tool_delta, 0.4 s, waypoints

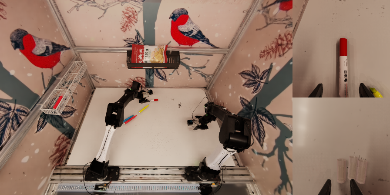R 372 833 397, -32 95 -1, -15 -4 99, 27. L 22 828 669, 67 68 28, 14 25 -96, 50. Camera 874, 1 77 64, 100 -1 0

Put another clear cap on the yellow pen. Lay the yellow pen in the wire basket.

R499500500499500500499 L539490452514504496477
